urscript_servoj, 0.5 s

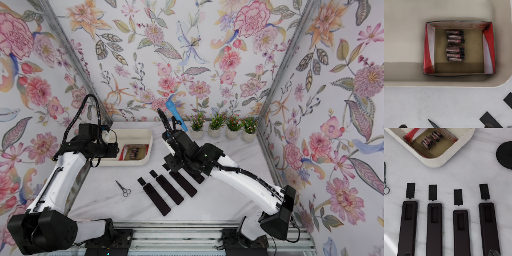R joints 55 86 92 -52 8 9, 250 14 301, 50 48 -72, 68 -73 -2, 59. L joints 7 76 72 -54 3 4, 332 335 228, 55 1 -84, 3 -100 1, 60. Camera -112 -68 870, 68 0 -73, 0 -100 0
servoj([0.9513, 1.4989, 1.6050, -0.9132, 0.1335, 0.1624]) # right
rq_move(94) # right
servoj([0.1174, 1.3193, 1.2647, -0.9374, 0.0599, 0.0729]) # left
rq_move(92) # left

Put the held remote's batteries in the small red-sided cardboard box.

servoj([0.9490, 1.5051, 1.6354, -1.1167, 0.1029, 0.1470]) # right
rq_move(93) # right
servoj([0.1273, 1.2918, 1.2584, -0.9462, 0.0746, 0.1172]) # left
rq_move(91) # left
